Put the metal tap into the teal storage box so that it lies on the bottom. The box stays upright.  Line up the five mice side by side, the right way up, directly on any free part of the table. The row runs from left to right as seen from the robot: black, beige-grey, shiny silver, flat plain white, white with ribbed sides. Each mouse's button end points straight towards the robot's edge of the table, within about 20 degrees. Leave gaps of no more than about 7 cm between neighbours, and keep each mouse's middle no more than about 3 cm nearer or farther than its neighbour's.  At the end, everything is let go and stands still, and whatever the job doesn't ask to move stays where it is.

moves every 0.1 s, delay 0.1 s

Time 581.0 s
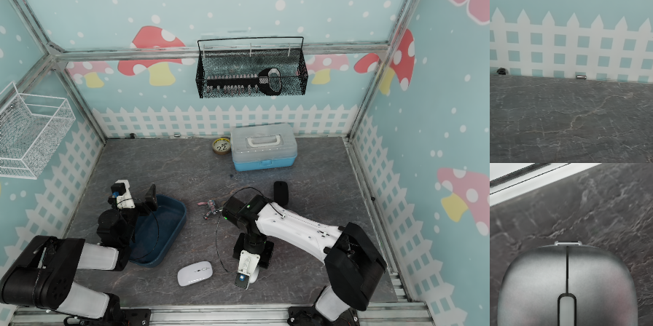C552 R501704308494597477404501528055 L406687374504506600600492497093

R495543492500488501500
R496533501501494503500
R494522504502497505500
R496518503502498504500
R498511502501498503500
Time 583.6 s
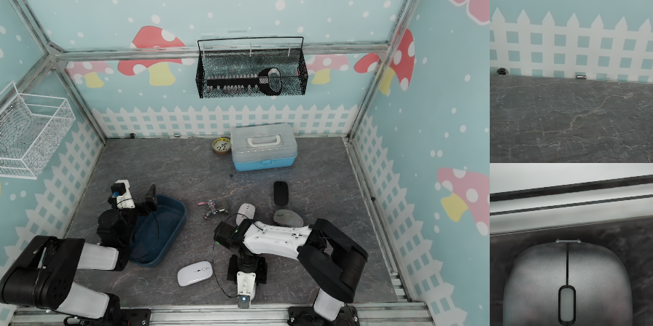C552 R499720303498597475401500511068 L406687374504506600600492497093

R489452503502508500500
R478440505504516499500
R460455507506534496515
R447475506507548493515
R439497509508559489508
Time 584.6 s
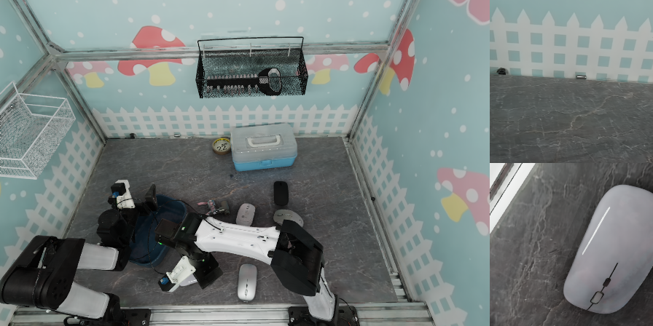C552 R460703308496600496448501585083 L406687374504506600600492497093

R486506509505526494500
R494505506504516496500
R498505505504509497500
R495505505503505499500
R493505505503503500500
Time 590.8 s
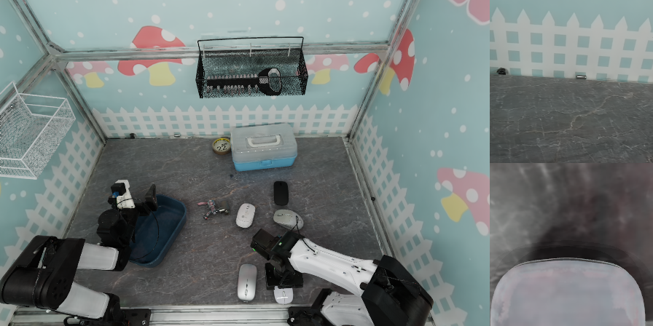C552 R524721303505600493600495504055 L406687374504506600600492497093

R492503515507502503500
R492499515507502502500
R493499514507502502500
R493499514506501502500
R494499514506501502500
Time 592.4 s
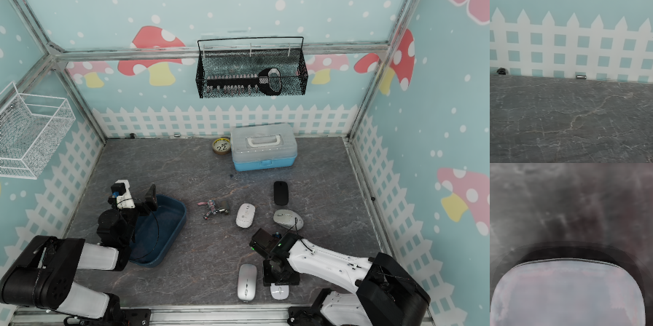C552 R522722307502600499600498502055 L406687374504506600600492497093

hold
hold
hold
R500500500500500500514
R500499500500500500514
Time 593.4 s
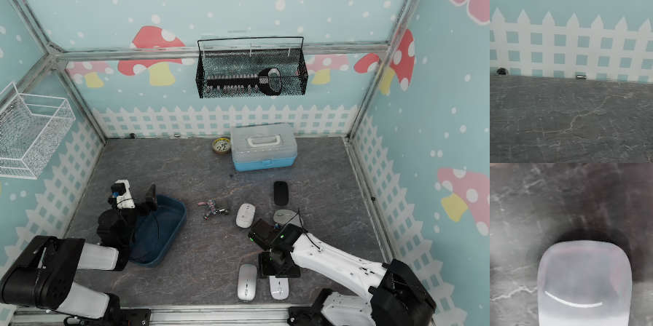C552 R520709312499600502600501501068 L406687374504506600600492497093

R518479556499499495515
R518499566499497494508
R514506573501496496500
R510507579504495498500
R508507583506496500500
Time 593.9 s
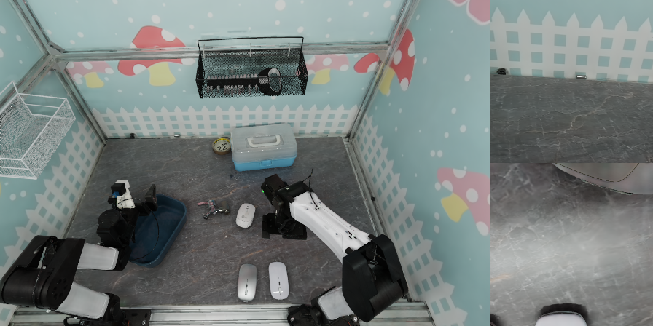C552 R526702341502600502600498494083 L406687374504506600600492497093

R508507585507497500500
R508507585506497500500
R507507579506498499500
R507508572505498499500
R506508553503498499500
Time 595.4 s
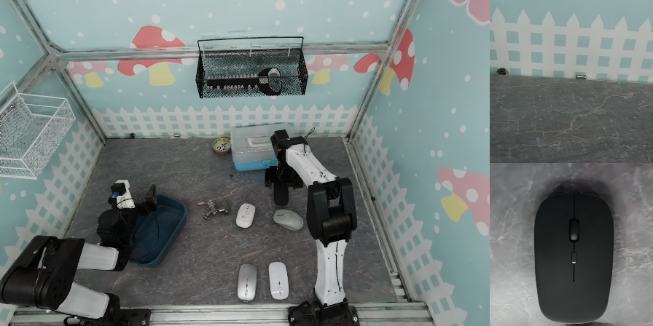C552 R530705384503599510600498495083 L406687374504506600600492497093

hold
hold
R501513506
R501526510
R501538511
R501545508
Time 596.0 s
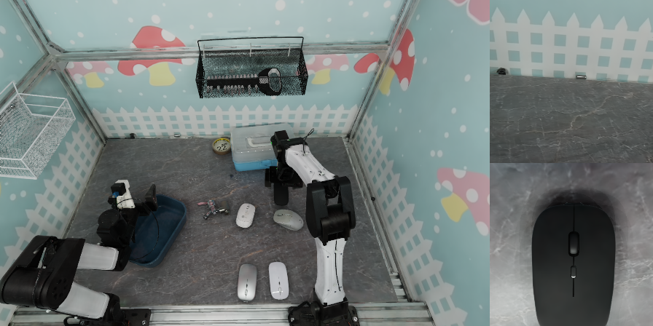C552 R531710387503599511600498495083 L406687374504506600600492497093

R501539503
R500530503
R500517503
R499510502
R500507499
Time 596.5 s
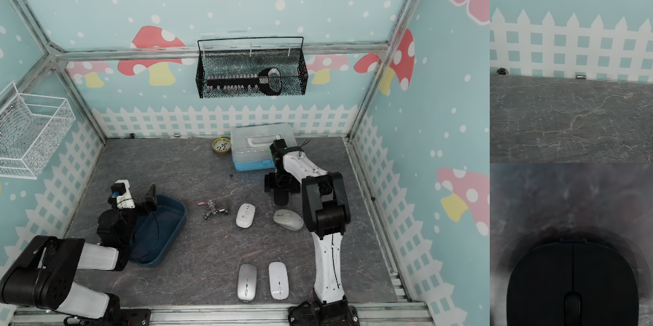C552 R531720389503599511600498495083 L406687374504506600600492497093

R500507496
R501507495
R501507494
R501506494
R500504496
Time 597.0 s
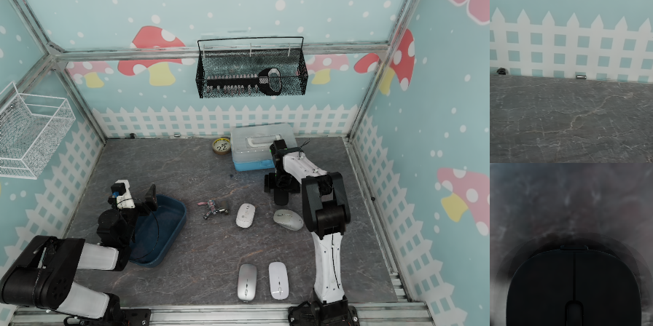C552 R531721388503599511600498495083 L406687374504506600600492497093

R500502499
hold
hold
hold
hold
R500500500501500500460
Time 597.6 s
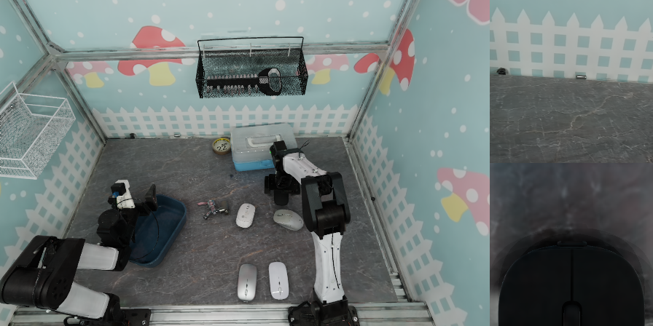C552 R531722388503599510600498495083 L406687374504506600600492497093

R500500500501500500460
R500500499500500500460
R500499498500500500460
R500500498500500500460
R500500498500500500460
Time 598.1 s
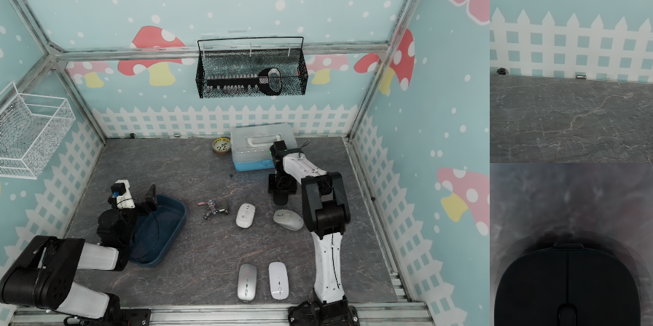C552 R531722388502599511600498495055 L406687374504506600600492497093

hold
hold
hold
hold
hold
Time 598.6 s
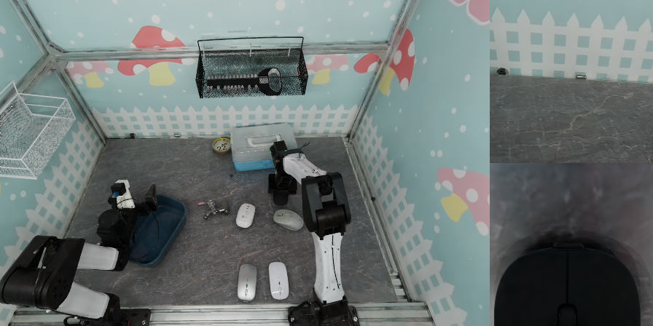C552 R531722388502599512600499495055 L406687374504506600600492497093

R500481499500500500505
R500462500
R485448485500484500500
R468435476503467501500
R450445458503448502500
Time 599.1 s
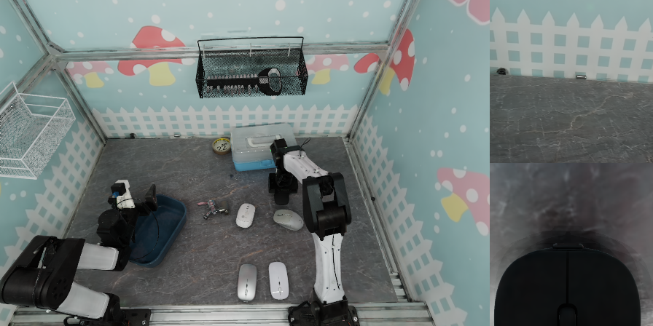C552 R529715384503600509600497504055 L406687374504506600600492497093

R436461446503435502500
R432482437500428502500
R433492438500426502500
R434492443501425504500
R433489445502425506500
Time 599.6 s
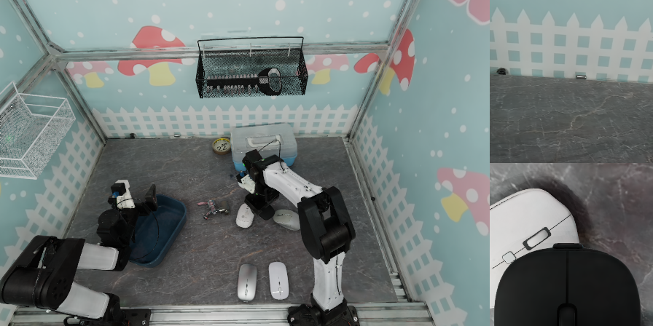C552 R505709359496600504561499579055 L406687374504506600600492497093

R431486446503425507500
R431487443502424507500
R432488441500424507500
R433489440499425506500
R433491441498425505500
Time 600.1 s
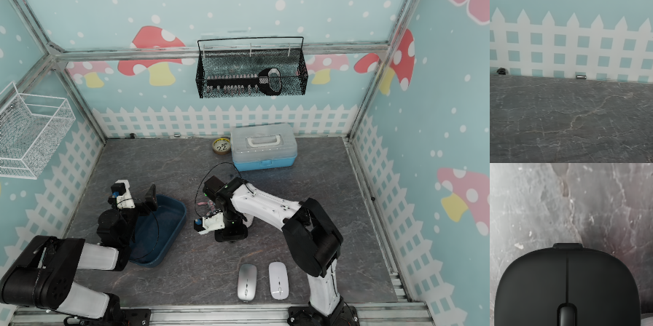C552 R479708335492600498469500595055 L406687374504506600600492497093

R433496439497425503500
R436498437497425502500
R439498436496425501500
R450507443496434500500
R460516451496443499500
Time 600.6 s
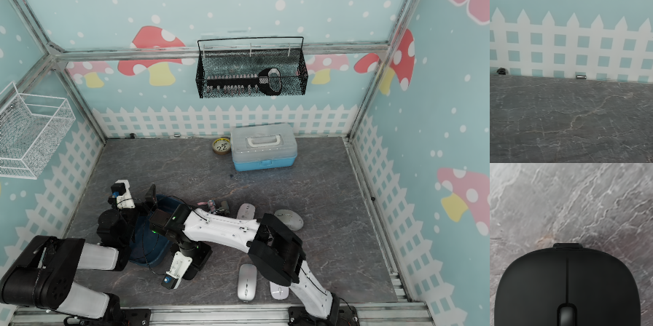C552 R452710311495600491405498530055 L406687374504506600600492497093

R481522469495463498500
R493523483496479499500
R500518493496490500500
R499516497497496501500
R496509498497498502500
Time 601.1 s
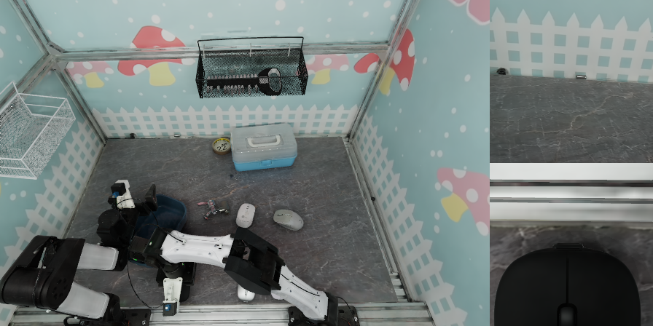C552 R449720303502599489400502499055 L406687374504506600600492497093

R495504498497499502500
R496501497497499501500
R497500497497500501500
R498501496497500500500
R499500496497500500500
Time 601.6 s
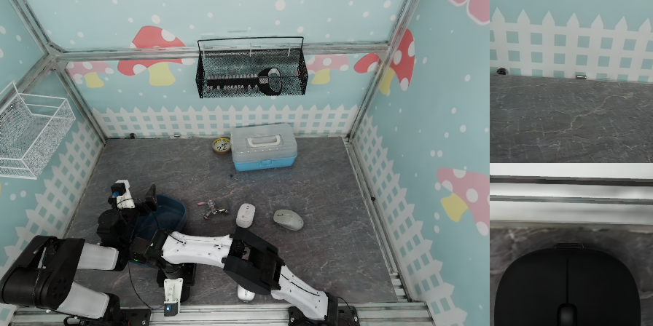C552 R448721304501599489400500498055 L406687374504506600600492497093

R499500497497500500500
R499499497
R499498499
R499497499
R499497500
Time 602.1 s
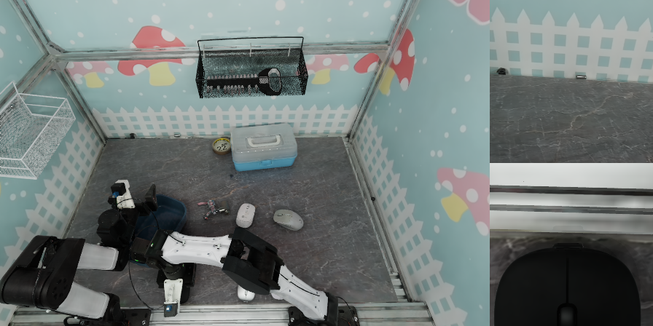C552 R448722303501599486400500498055 L406687374504506600600492497093

hold
hold
hold
hold
hold
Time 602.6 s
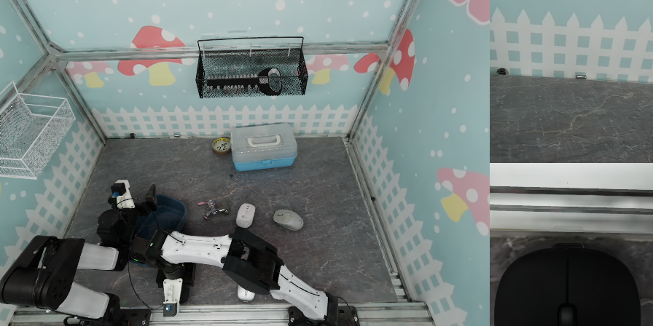C552 R448721303501599486400500498055 L406687374504506600600492497093

hold
R500500501500500500514
R500499501500500500514
R500482501500500500510
R500466500
R510446505500506500500
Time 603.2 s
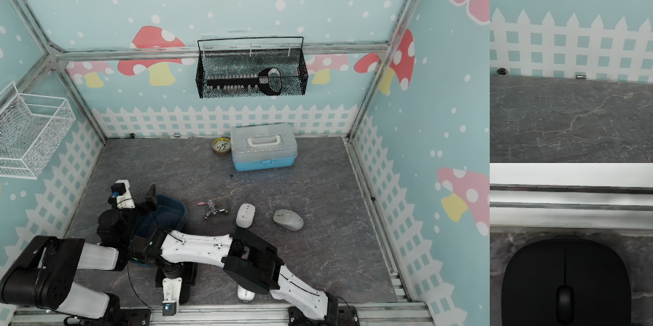C552 R447718303500599486400500498068 L406687374504506600600492497093

R524434510500512498500
R550445521501525497522
R565453532503537499522
R577473538504545499511
R573489543505549500500
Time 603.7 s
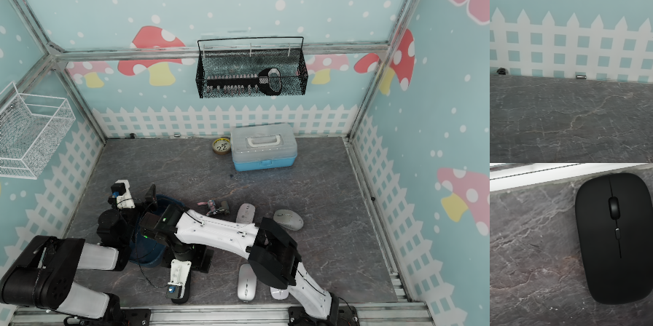C552 R465700312500599486404503528090 L406687374504506600600492497093

R567501544507549500500
R564505545508549500500
R563504546508549500500
R563502548509550500500
R565502548509549499500
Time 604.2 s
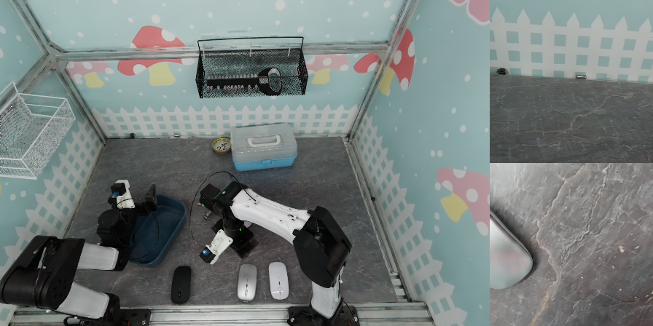C552 R494702329498600491440506580090 L406687374504506600600492497093

R566504546508549498500
R568504545507548497500
R569504545506548497500
R565504542506545496500
R561504538505542496500
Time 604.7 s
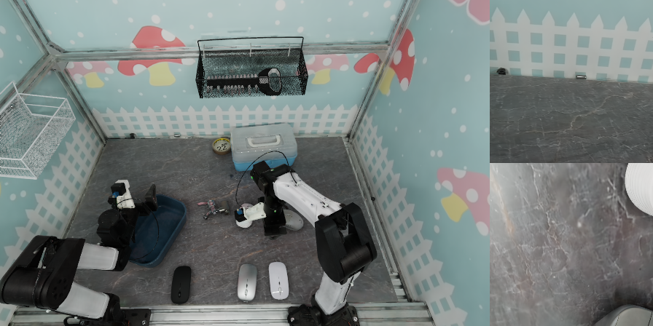C552 R523704348498600496502504600090 L406687374504506600600492497093

R547505530504532496500
R534505525503525497500
R517502517504515497500
R507499512504508498500
R502498508504504498500
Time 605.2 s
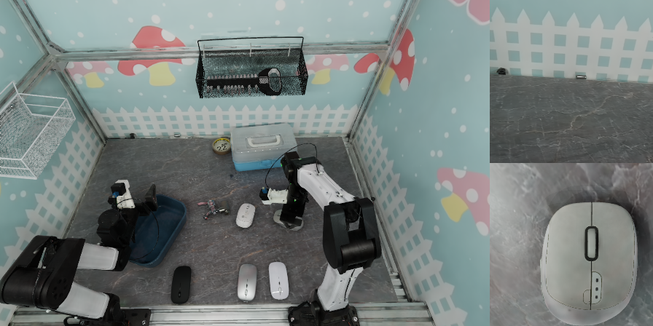C552 R536706355500600496531503595090 L406687374504506600600492497093

R501499507504502499500
R501500506503502499500
R501500506503502499500
R501500505503501499500
R501500504
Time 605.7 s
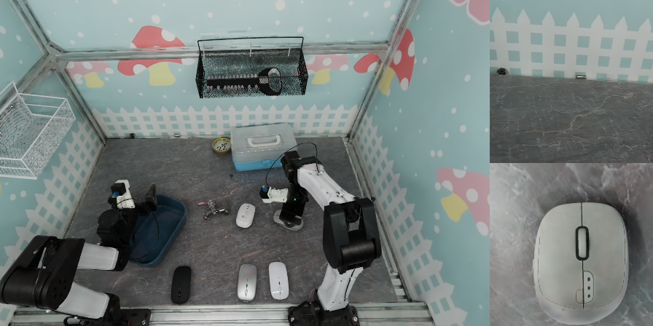C552 R536706356501600498534501594090 L406687374504506600600492497093

R500500502
hold
hold
hold
hold
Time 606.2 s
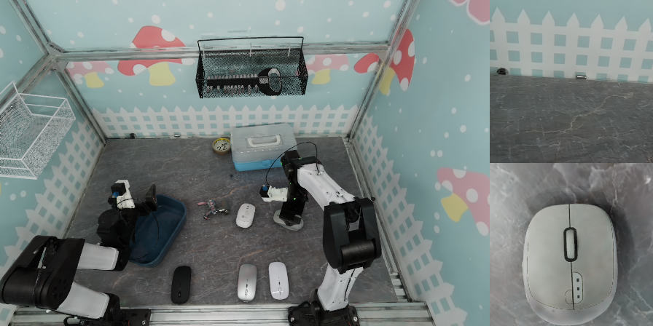C552 R536706357501600500534500594090 L406687374504506600600492497093

R500500498
R500500498
R500500498
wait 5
R499512500
R499526500500498500500
R499536501
R498540505
R497536508
R497532509
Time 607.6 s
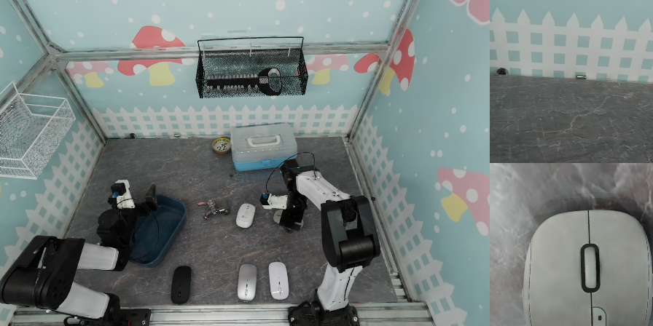C552 R537715354502600498534501594090 L406687374504506600600492497093

R497520509
R497512508
R498507505
R498506503
R499506501
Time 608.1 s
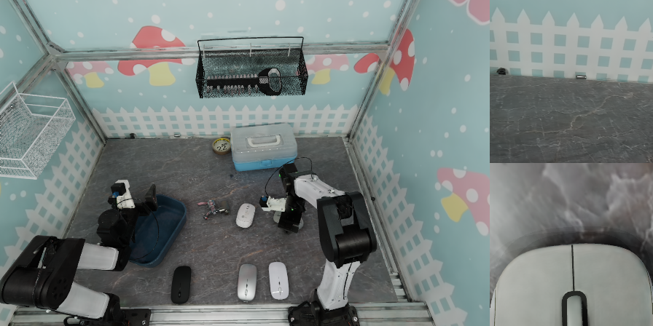C552 R536721356501600501534499594090 L406687374504506600600492497093

R499504500
hold
hold
hold
R500500500500500500460
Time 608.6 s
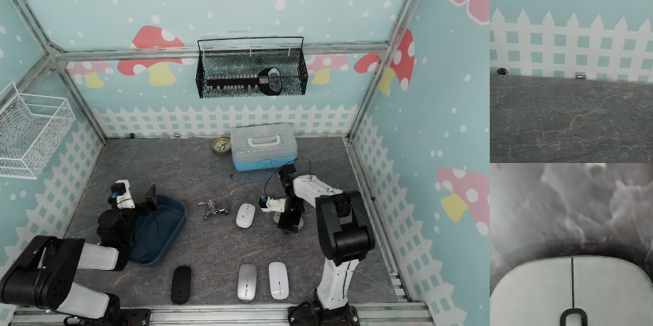C552 R536722356501600500533500594090 L406687374504506600600492497093

R500500500500500500460
R500500499499500500460
R500499499499500500460
R500500499499500500460
R500500498499500500460
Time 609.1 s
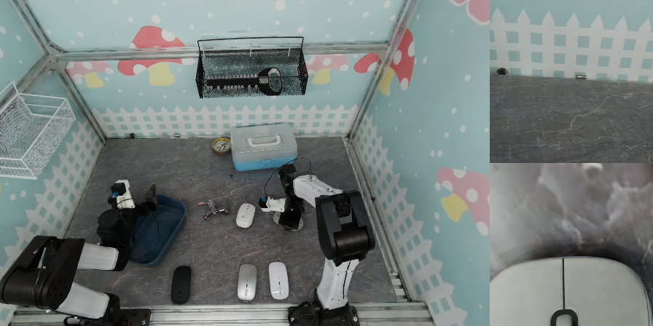C552 R536722357501600500533499595061 L406687374504506600600492497093

hold
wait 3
R500483499499500500505
R500466499
R482456486500485500500
R464453473502470501500
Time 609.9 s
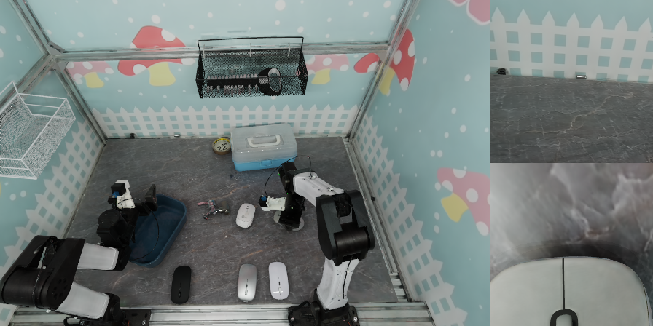C552 R535717356502600497530502595062 L406687374504506600600492497093

R448462456502455501500
R442472450502448501500
R443484447502445501500
R444491447501444501500
R444491450502444501500
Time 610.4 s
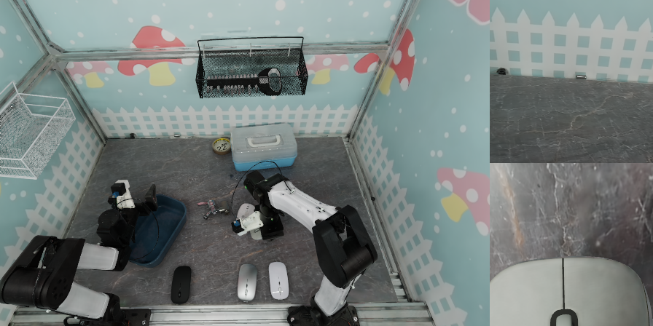C552 R510708336503600498462503593062 L406687374504506600600492497093

R443489452502444502500
R442488453502444503500
R439487456502444504500
R438495458502444503500
R440503457501445502500
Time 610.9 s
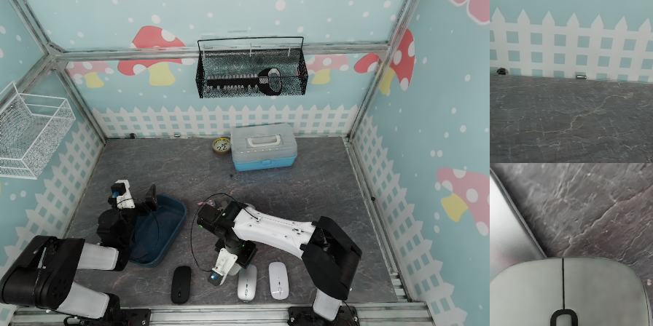C552 R488706316502600499412502547062 L406687374504506600600492497093

R455518467501457502500
R468529479501469502500
R482529494501483503500
R489527502502492504500
R493521505502496504500
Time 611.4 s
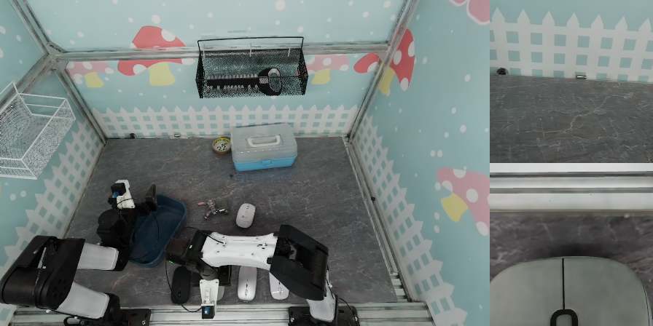C552 R475717304504600498400504499062 L406687374504506600600492497093

R494518505502499505500
R494511505502500504500
R495506505502500504500
R495501505502500503500
R497500504501500503500
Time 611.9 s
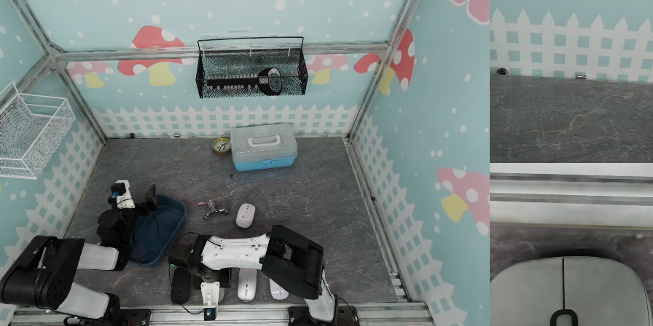C552 R474721304502600499400502498062 L406687374504506600600492497093

R498500504
R498500504
R499500503
hold
hold
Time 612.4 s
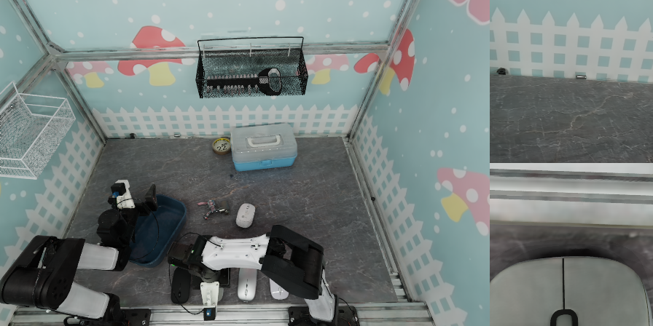C552 R473722304501600499400501497062 L406687374504506600600492497093

R500498501
R499498501
R500498501
R500498501
R500498501
R500498501
R500498500
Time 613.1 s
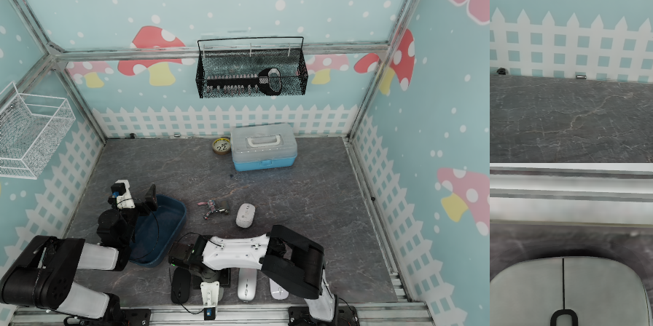C552 R473722305501600500400501497062 L406687374504506600600492497093

R500498500
R500498499
R500498499
R500498500500500500514
R500498500500500500514
R500481500500500500510
R500464499
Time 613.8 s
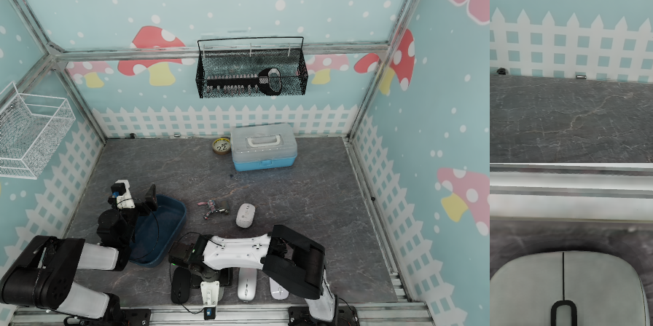C552 R473721305500600500400500497074 L406687374504506600600492497093

R503442508500502500500
R507428516500505500500
R522444538499511497507
R536466554498515495507
R545495565497518493500
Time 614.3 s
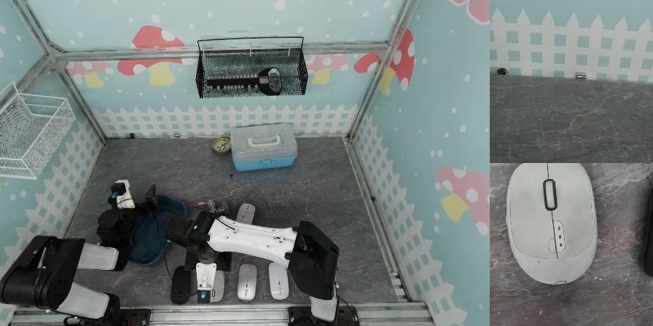C552 R475698317495600502401495509081 L406687374504506600600492497093

R543510568497517494500
R536515569498516496500
R531520572498516497500
R527521569498515497500
R524521565498514498500
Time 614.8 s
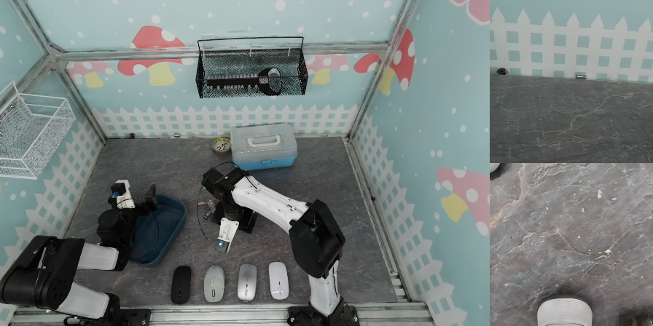C552 R491700343499600501406498535081 L406687374504506600600492497093

R517517550499510499500
R513515536498507498500
R506512519498503498500
R500510508
R499510501497499498500
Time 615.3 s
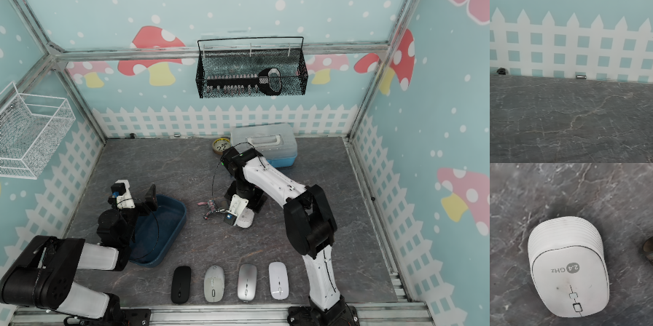C552 R498703361498600502413498548081 L406687374504506600600492497093

R499509501498499498500
R499509501498499498500
R499509501498499498500
R499509501
R500506500
R500502500
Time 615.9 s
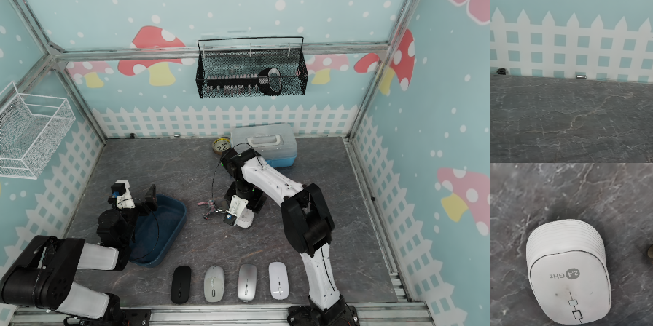C552 R498706361500600500412500548081 L406687374504506600600492497093

hold
hold
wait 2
R500513500
R499527501
R499539501
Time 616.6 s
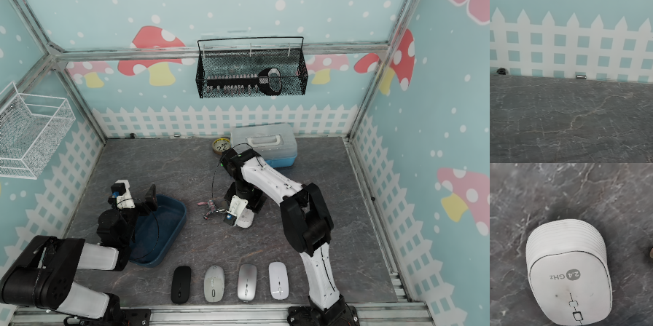C552 R498707361500600500412500548081 L406687374504506600600492497093

R499545501
R498539504
R497530505
R496518506503500502500
R497511504
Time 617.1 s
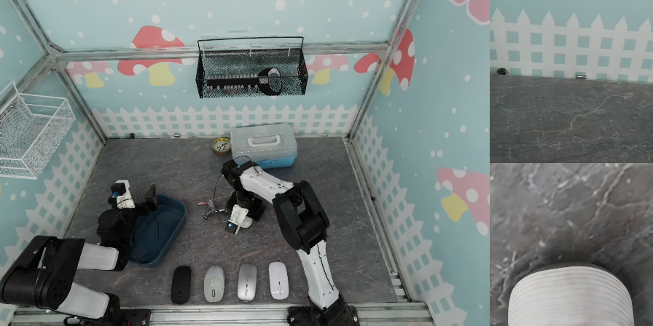C552 R498720361501600498412502547081 L406687374504506600600492497093

R498507503
R500506500
R501506499
R501506499
R501505499
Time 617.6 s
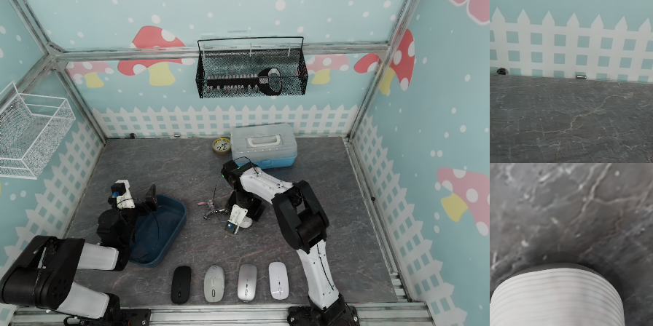C552 R498721362500600500412500547081 L406687374504506600600492497093

R500503500
R500502499
hold
hold
hold
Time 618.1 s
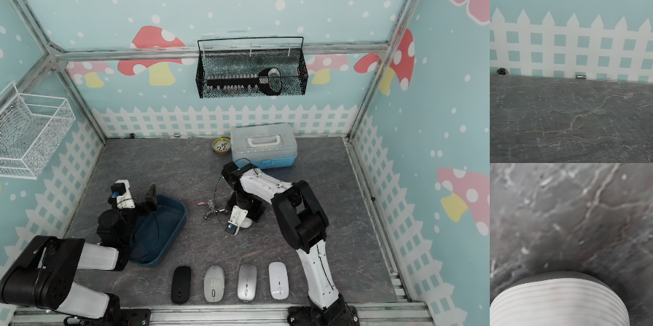C552 R498722362500600500412500547081 L406687374504506600600492497093

hold
R500499500500500500460
R500499500500500500460
R500499500500500500460
R500499500500500500460
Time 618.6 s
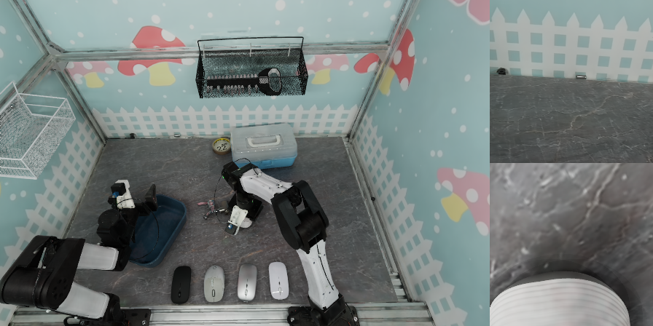C552 R498722362500600500412500547062 L406687374504506600600492497093

R500499500500500500460
R500499500500500500460
hold
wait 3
R500482500500501500505
R501464500
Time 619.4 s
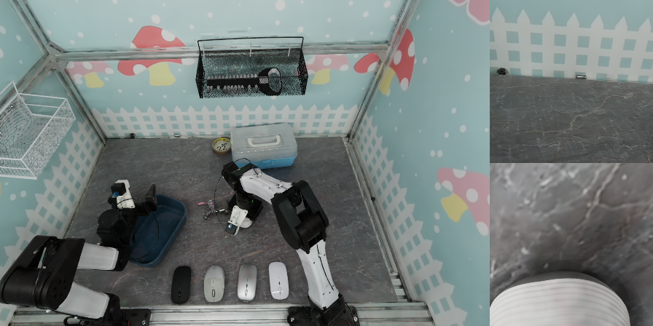C552 R498722361501600499412501547062 L406687374504506600600492497093

R512456487500520500500
R525455474501540501500
R538465459500558501500
R543475454501569501500
R543486457502574501500
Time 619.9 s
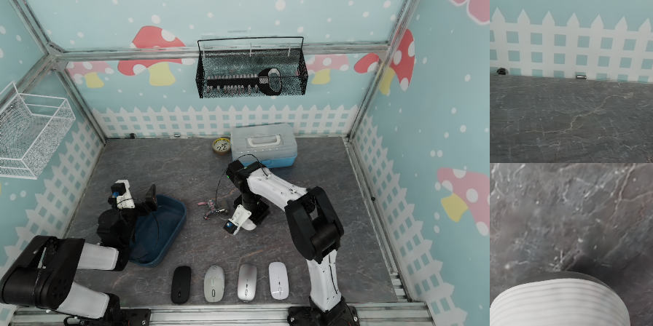C552 R505711352502600498432503573063 L406687374504506600600492497093

R540493461503577501500
R537494465505578502500
R536493467506579502500
R536493467506579502500
R536494466506579502500
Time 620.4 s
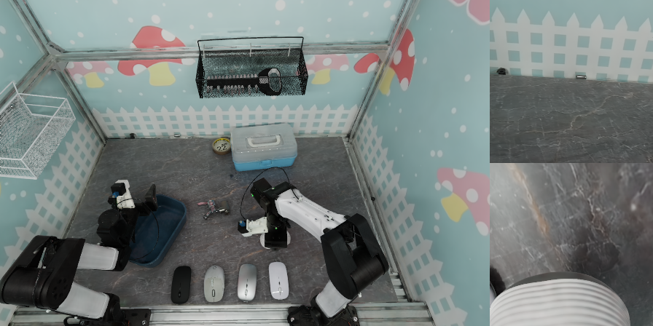C552 R524710331504600496525502597063 L406687374504506600600492497093

R536496465505579501500
R537497463504579501500
R538499462503578501500
R539501460502578501500
R533511464502568501500
